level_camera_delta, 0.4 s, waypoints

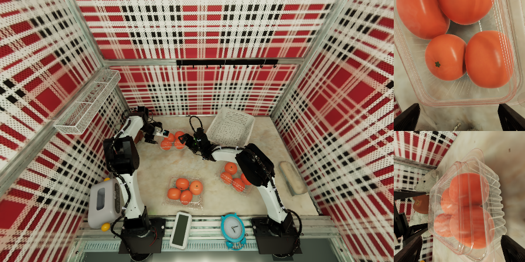R -81 714 499, -69 45 57, 54 84 0, 94. L -254 703 537, 27 93 25, -23 31 -92, 94. Camera 796, 0 77 64, 100 0 0

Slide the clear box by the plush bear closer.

R480483498499498501500 L522488498507500497500
